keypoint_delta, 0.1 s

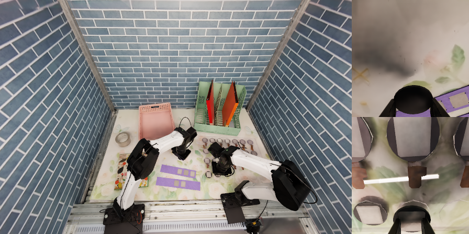R 261 859 314, 1 100 -1, 100 -1 -4, 24. L 38 839 409, 0 100 1, 78 0 -63, 39. Camera 891, 1 75 66, 100 -1 0

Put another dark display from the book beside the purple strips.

R502507498503500500493501500 L502524500496500500502500493
